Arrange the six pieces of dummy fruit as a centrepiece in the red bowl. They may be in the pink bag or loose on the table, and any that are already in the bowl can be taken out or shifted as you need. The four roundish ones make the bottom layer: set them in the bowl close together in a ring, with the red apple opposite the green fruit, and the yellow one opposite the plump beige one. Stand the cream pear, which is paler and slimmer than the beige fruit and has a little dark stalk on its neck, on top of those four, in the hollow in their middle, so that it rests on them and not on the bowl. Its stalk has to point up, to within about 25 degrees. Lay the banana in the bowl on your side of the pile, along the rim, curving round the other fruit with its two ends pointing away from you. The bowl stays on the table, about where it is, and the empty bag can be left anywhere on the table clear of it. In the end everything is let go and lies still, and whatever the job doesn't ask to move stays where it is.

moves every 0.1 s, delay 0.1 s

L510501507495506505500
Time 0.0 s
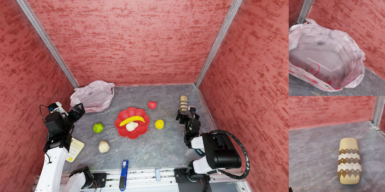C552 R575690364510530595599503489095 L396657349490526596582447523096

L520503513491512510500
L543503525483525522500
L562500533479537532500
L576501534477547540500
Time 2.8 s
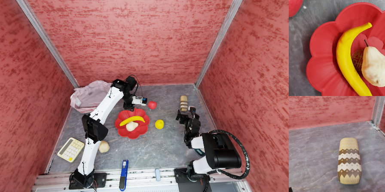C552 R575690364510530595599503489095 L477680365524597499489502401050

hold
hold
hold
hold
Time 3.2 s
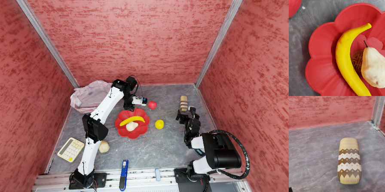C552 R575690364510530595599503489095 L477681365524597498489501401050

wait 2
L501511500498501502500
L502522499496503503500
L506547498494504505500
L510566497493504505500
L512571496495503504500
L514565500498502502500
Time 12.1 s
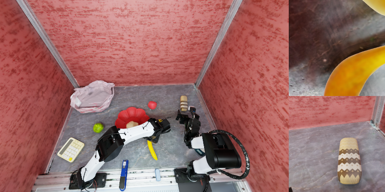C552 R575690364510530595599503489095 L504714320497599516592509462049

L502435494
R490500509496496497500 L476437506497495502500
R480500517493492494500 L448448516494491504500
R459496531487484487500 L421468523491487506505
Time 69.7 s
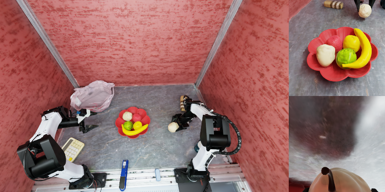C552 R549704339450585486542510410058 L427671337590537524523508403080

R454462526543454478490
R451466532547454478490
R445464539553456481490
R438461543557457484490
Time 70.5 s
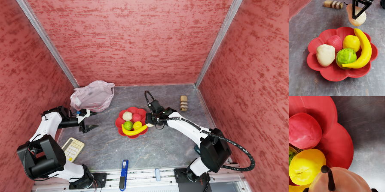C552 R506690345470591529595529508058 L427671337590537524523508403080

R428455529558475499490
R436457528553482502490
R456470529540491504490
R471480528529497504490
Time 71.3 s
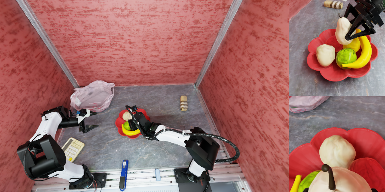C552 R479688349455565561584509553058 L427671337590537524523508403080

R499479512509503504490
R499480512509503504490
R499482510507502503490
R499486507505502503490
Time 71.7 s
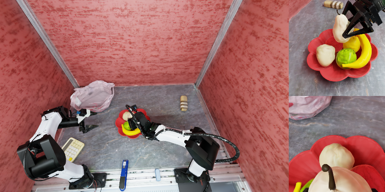C552 R478685351454561565585508553058 L427671337590537524523508403080

R500490504503501502490
R499492502
R499494501
R499495500
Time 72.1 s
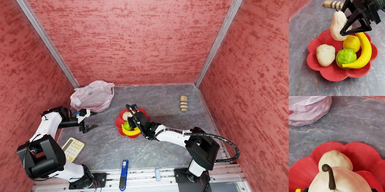C552 R478683352454558567585507552058 L427671337590537524523508403080

R499496500
R499496500
R499496500
R499496500
R499496500
R499496500
R499496500
R499497500
hold
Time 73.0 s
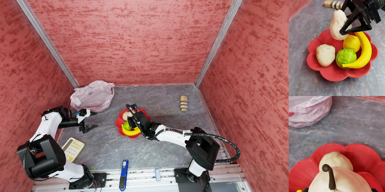C552 R478682352454557568585507552058 L427671337590537524523508403080

hold
R500502499
R500502499
R500502499
R500502499
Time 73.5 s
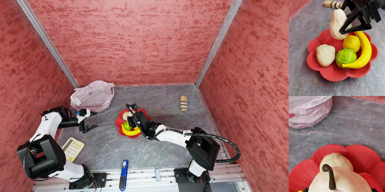C552 R478682353454557568585507552058 L427671337590537524523508403080

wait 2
R499505502502500501490
R498509504505500502490
R498520505506500502490
R499535504506500501490
R501543504504500499490
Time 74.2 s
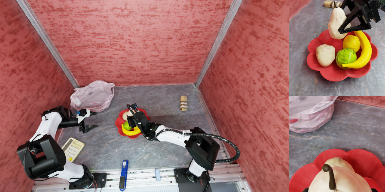C552 R477682353451553569584509553058 L427671337590537524523508403080

R502542503
R502530503
R500522502
R501517502
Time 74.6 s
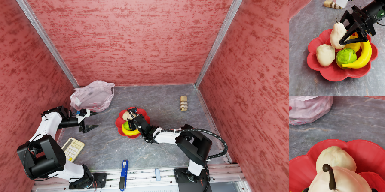C552 R476691353451552570584508554058 L427671337590537524523508403080

R503516501
R505516500
R505517499500501497490
R506518498499501497490
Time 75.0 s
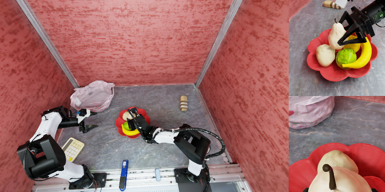C552 R476691354449549571584509554058 L427671337590537524523508403080

R506519498499501496490
R505517499499502497490
R503511500
R503506500
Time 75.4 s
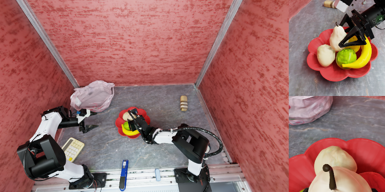C552 R476694354451550571584507553058 L427671337590537524523508403080

R503505500
R502504500
R502504499
R501504499
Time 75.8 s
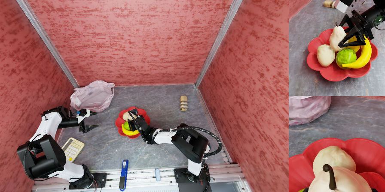C552 R477695354451550572585507553058 L427671337590537524523508403080

R501504499
R501503499
R501503499
R501503499
R501503499
R501503499
R501502499
R501502499
R500502499
R500502499
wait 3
R500501500500499499529
R500500500500499499529
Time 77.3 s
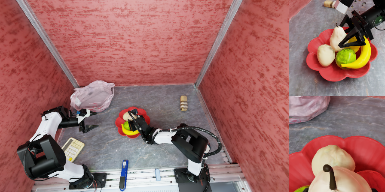C552 R477695354452551572585506552059 L427671337590537524523508403080

R500500500500499500525
R498496500
R496491502502499503500
R495490502502499503500
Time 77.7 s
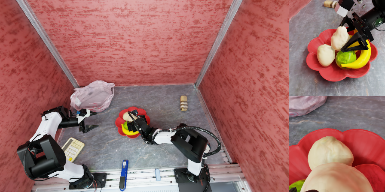C552 R478698353454554570585505552086 L427671337590537524523508403080

R496490502502499503500
R496490502502499503500
R496490502502500503500
R496491502502500502500
R497492502
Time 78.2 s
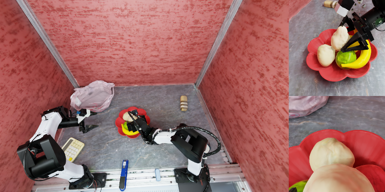C552 R478697353453553570585506553086 L427671337590537524523508403080

R498493502
R498493502
R498494502
R499495502
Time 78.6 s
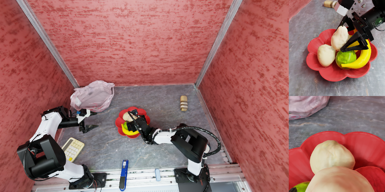C552 R477697354452553571585506553086 L427671337590537524523508403080

R500497501
R501498500
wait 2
R501498500
R501499500
R501499500
hold
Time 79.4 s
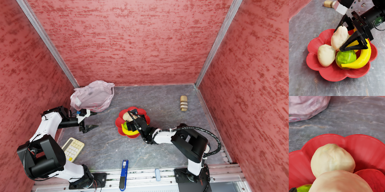C552 R477696354452552571585506553086 L427671337590537524523508403080

hold
hold
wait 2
R505494492
R509487485
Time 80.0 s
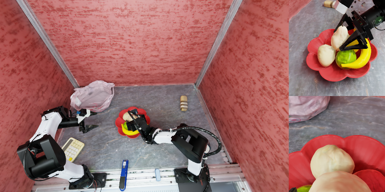C552 R477695354452551571585506552086 L427671337590537524523508403080

R521474468499499499500
R531469454498497497500
R541477465495486492500
R546489483493475486500
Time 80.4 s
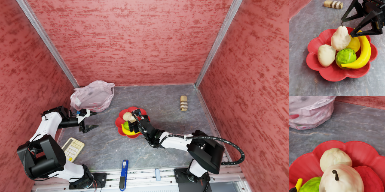C552 R483681346448547572583507555086 L427671337590537524523508403080

R548502493492466484500
R544512485492459483500
R530508469494455489500
R520499461497455496500
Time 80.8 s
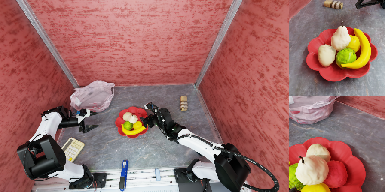C552 R502672349440552561571499570086 L427671337590537524523508403080

R510495462498462501500
R504493466499468503500
R497497473498477503500
R494500480497484502500
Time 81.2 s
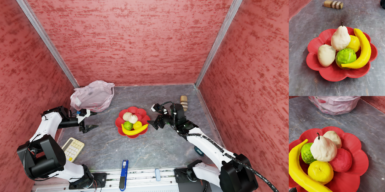C552 R509670344426552543548497588086 L427671337590537524523508403080

R494502486496490502500
R496502490496493501500
R497501493496495501500
R497501494496495501500
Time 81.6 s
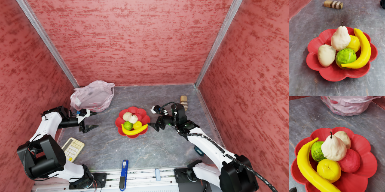C552 R508669341422552536541497591086 L427671337590537524523508403080

R498502495497496501500
R499504497497498501500
R500505498
R500505500
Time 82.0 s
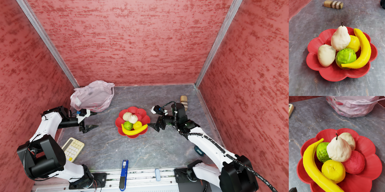C552 R508668339420551533537499593086 L427671337590537524523508403080

R500505501
R500504501
R501502501
R501501500
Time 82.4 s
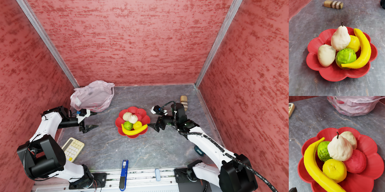C552 R508669339420552532537500593086 L427671337590537524523508403080

hold
hold
hold
hold
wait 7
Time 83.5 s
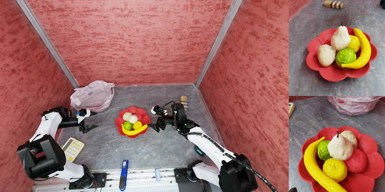C552 R508670339421552532537501593086 L427671337590537524523508403080

done
